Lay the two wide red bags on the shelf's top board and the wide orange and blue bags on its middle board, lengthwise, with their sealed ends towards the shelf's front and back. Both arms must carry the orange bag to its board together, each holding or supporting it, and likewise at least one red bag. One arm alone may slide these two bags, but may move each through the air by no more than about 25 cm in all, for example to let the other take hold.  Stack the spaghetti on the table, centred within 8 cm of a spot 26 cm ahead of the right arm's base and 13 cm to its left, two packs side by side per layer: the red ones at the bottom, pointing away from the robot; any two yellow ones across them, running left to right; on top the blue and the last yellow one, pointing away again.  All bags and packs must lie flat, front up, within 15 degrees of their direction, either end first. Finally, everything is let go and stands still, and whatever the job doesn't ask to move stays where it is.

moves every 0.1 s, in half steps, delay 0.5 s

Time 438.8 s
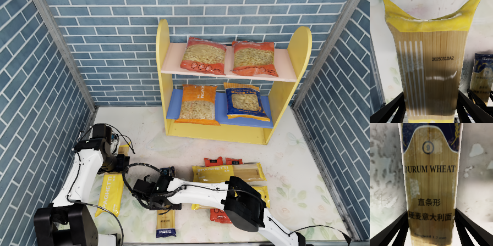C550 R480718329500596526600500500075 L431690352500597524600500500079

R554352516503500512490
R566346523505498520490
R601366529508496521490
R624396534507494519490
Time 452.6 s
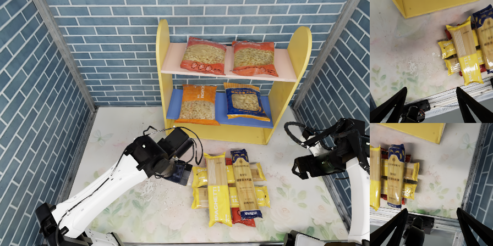C550 R601663335494595532599501517088 L487663335512593534594501466091

done
